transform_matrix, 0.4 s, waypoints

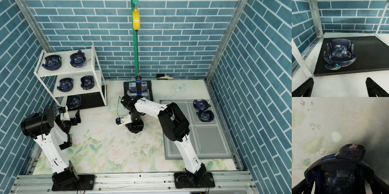R 311 4 32, -1 8 -100, 99 16 0, 91. L 406 420 51, 98 7 -19, 7 -100 0, 89. Camera -148 -47 896, 62 -2 -78, -2 -100 1
right matrix: -0.156 0.988 -0.015 0.311 0.984 0.157 0.083 0.004 0.084 -0.002 -0.996 0.032; gripper: 0.091
left matrix: 0.188 0.071 0.980 0.406 0.012 -0.998 0.070 0.420 0.982 -0.001 -0.188 0.051; gripper: 0.089

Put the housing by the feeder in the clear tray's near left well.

right matrix: -0.167 0.986 -0.026 0.309 0.983 0.169 0.074 0.001 0.077 -0.013 -0.997 0.029; gripper: 0.082
left matrix: 0.189 0.077 0.979 0.405 0.017 -0.997 0.075 0.420 0.982 0.002 -0.189 0.051; gripper: 0.090
